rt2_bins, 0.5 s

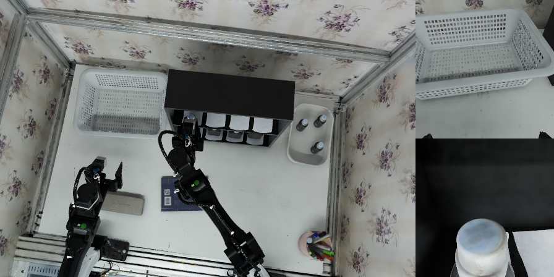R 478 48 275, 98 8 -21, 8 -100 0, 34. L 297 301 195, 91 0 -42, 0 -100 0, 74. Camera 157 -62 1481, 22 4 -97, 20 -98 1

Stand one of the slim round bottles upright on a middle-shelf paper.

0 143 129 128 128 128 127 177 128 128 128 128 128 128 56
